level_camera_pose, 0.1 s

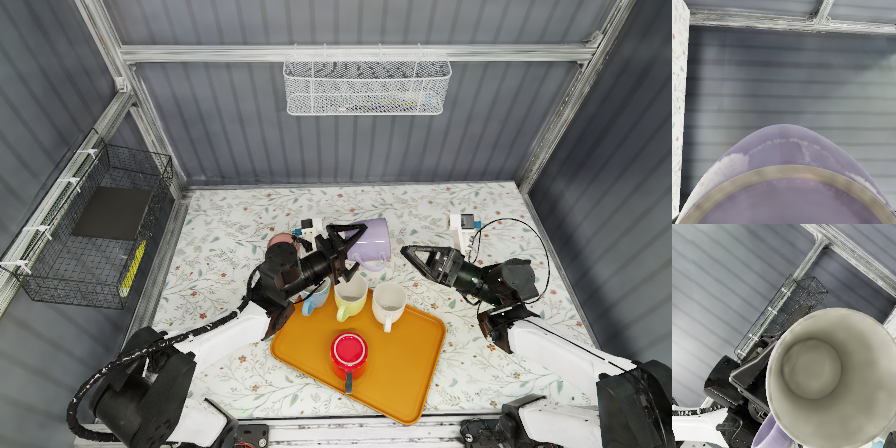R 143 587 403, -90 -19 39, 7 82 56, 97. L 48 607 440, 85 -5 53, -7 -100 3, 84. Camera 882, -1 78 63, 100 1 0
R536647351410481539507582556097 L512652360585495553493400503084

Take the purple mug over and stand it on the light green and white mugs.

R536648351410482539507583555097 L512643360584485552486401494043
